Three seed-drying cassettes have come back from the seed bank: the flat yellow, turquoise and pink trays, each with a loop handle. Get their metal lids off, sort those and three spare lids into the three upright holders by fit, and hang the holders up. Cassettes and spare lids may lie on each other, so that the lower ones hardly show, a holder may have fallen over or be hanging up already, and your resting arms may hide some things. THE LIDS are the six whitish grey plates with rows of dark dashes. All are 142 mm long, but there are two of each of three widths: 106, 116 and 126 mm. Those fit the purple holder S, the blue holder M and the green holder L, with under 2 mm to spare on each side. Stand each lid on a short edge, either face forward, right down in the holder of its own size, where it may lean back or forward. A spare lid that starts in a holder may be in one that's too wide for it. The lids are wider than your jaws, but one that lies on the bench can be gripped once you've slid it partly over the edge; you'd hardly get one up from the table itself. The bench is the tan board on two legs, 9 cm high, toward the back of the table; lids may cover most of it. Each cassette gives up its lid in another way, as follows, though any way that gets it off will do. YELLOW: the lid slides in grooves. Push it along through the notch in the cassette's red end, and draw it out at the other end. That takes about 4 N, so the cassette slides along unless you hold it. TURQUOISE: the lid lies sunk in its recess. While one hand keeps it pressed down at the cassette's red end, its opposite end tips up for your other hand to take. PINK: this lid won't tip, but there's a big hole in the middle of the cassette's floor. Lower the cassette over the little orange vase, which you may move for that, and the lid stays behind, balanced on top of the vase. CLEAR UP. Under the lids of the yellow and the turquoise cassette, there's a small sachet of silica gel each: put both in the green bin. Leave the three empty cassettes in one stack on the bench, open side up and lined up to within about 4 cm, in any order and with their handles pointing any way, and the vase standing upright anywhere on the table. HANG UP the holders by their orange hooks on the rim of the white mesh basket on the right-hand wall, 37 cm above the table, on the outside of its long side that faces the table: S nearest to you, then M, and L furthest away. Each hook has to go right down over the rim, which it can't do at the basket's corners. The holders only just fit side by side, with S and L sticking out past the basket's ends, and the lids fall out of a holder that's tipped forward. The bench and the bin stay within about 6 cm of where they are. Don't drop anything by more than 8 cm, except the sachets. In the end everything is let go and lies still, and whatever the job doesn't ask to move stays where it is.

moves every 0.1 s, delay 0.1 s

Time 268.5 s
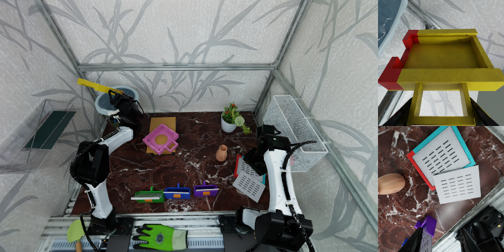C550 R573672330505599515559509420045 L406630412431478569465427442064

L501484501508506501490
L502485502507506501490
L504487502505506502490
L505490502503505502490
L505493501502504501490
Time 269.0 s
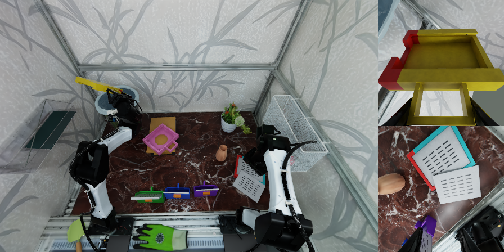C550 R573672330505599515559509420045 L405628412433475570463430439064

L502495500
L501496499
L500496498
L499497498
L499497498
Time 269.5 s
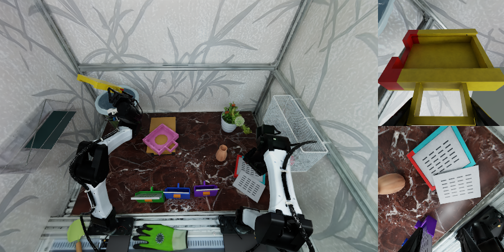C550 R573672330505599515559509420045 L406627413435473571462430439064

L499498498
hold
hold
L500503501
L500503501
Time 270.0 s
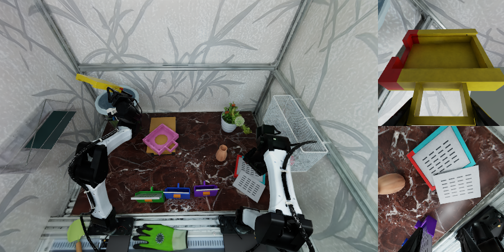C550 R573672330505599515559509420045 L406626412435473571462431439064

L500502501
L500502500
hold
L501500502496499503490
L502499504493499506490
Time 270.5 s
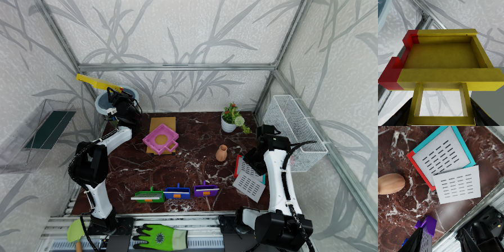C550 R573672330505599515559509420045 L406626413435473571462430439064

L505497508486499509490
L506492510482499512490
L508487512479500514490
L509482511479501514490
L511482511478501515490
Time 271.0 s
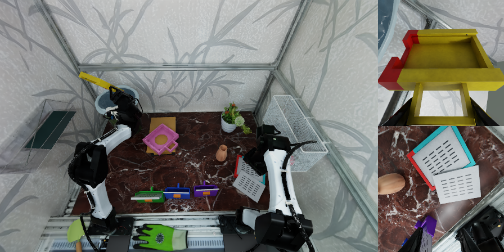C550 R573672330505599515559509420045 L407627416436481575470417453064

L512486511477501516490
L513492506476501517490
L514497501475500518490
L521499491475501519490
L526496484477501519490
